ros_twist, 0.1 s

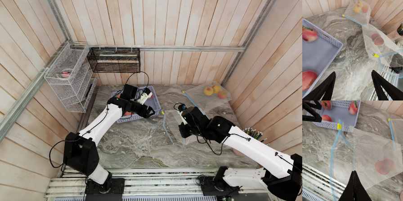R 233 -105 235, 53 24 -82, 42 -91 1, 1. L 352 73 222, 32 -64 -70, -70 -66 28, 82. Camera -117 72 882, 63 -2 -77, -2 -100 1

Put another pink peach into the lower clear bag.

right_twist: {linear: {x: 0.000, y: 0.000, z: 0.000}, angular: {x: 0.00, y: 0.00, z: 0.00}}
right_gripper: {position: 0.000}
left_twist: {linear: {x: 0.042, y: 0.079, z: -0.047}, angular: {x: 0.14, y: 0.30, z: 0.30}}
left_gripper: {position: 0.083}
